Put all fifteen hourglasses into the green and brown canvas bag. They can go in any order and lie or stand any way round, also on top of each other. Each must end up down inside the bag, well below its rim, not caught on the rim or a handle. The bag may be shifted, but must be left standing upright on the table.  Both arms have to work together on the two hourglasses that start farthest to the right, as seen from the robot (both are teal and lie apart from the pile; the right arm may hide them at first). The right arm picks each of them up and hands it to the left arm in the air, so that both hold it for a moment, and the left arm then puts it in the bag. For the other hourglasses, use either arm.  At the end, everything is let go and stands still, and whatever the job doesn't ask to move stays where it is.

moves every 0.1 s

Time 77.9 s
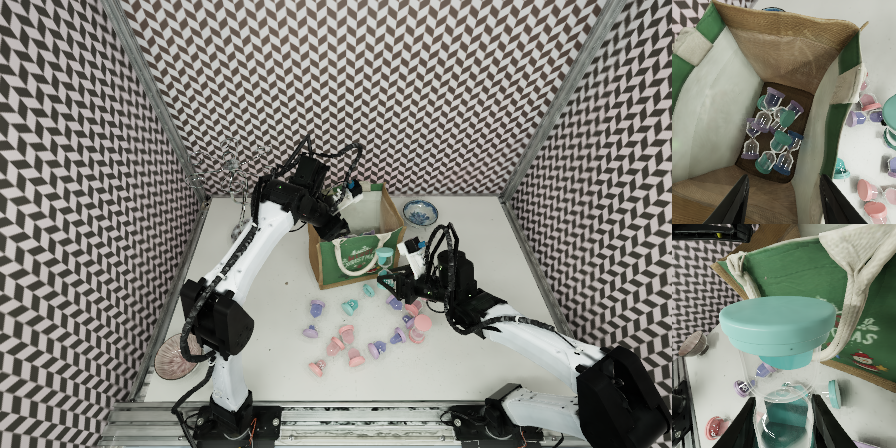C550 R522678354417535545556545569035 L498658379554578533549503413053

R459435500527488526490 L510441434498495463505
R462436499525489526490 L509451438499497467500
R465438497524490525490 L509457445500499471500
R471445497521491522490 L509466459502500478500
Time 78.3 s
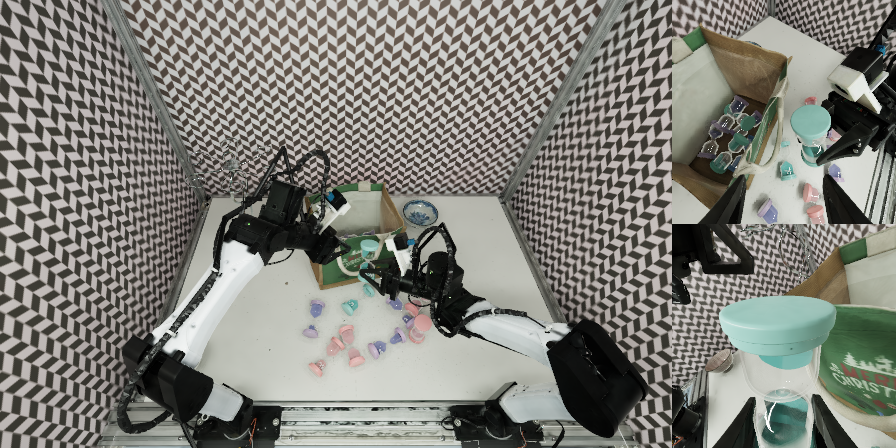C550 R511670355409513540541543580035 L498648359571562533552485416057

R476448496519492520490 L507474472502501484500
R483453497516494517490 L506479486503500489500
R487456497514496514490 L505483494503500493500
R491458498513497511490 L505485496503500495500
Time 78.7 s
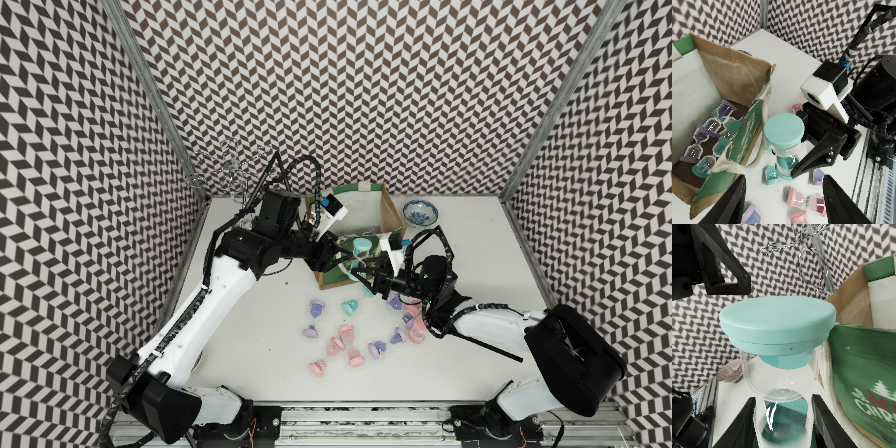C550 R506667354407502536534542584035 L499646354575557532551481416057

R494461499512498509490 L504485496504501495500
R496465500510498508490 L504485496504501495500
R496469499509498507490 L503485497504501496500
R496471499509498507490 L502487496504500496500
